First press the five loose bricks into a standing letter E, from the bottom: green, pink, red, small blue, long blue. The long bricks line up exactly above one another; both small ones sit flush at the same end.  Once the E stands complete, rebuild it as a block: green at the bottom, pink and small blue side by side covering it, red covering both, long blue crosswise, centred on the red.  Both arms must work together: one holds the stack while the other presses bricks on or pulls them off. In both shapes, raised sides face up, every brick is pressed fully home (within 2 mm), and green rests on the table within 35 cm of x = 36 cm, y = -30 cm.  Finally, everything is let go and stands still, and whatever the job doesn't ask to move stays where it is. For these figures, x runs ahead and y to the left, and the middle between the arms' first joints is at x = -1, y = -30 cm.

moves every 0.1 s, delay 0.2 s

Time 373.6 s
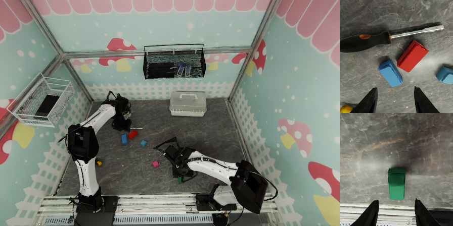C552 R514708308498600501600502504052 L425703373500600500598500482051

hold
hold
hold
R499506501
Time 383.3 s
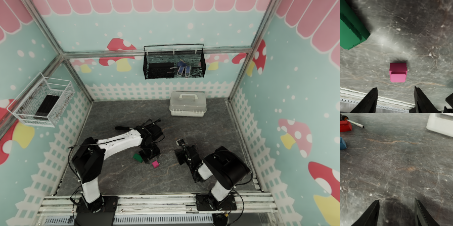C552 R510715349455549575586500552050 L474710327514597483582498558051

R498481506508500504500 L500503495498498501500
R499484505507499504500 L499503495
R499485505507499503500 L499503494
R500487504506500503500 L499503495
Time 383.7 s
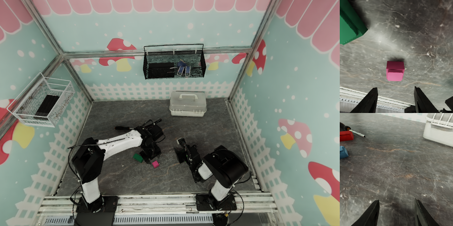C552 R510712351454544577586500551050 L475710327516597484579497561051

R499491502504500502500 L499502496
R499495501 L499501498
R500497501 L498501499
L498501499
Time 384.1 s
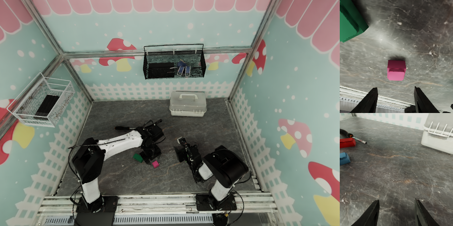C552 R510709352453539579586500551050 L475710326516597483579498561051

L498501499
L498501499
L498501499
L498501499
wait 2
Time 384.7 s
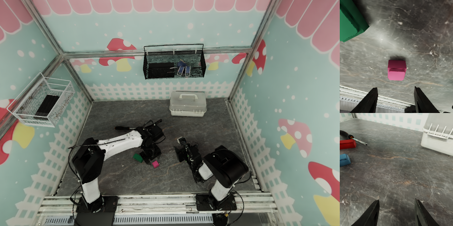C552 R510709352453538579586500551050 L475710326516597483579498561051

hold
hold
hold
hold
hold
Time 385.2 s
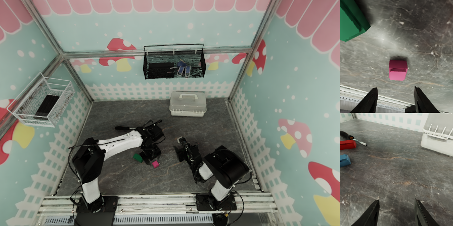C552 R510708352453538579586500551050 L475710325515597482579499561051

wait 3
L502505499500503500500
L504508498500505500500
L505518497500508500500
L507527496500510500500
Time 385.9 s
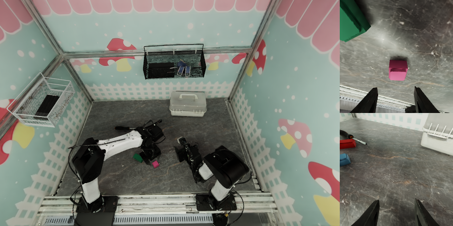C552 R510709352453539579586500551050 L475710325515597482579499561051

L507531497500508500500
L507529500501506499500
L507520504502503498500
L507514505502502497500
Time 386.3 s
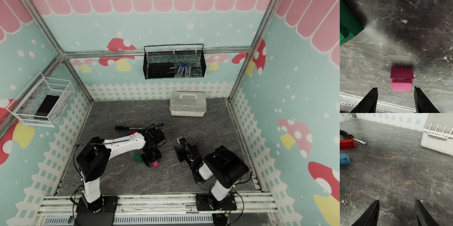C552 R510709352453539579586500551050 L475717323512597479583502556051

L507509504502502497500
L506508503502502498500
L505506503
L505505502
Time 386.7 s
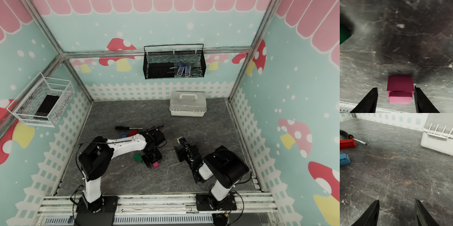C552 R510709352453539579586500551050 L475720324513597480584500555051

L504505502
L504505502
L503505501
L502503501
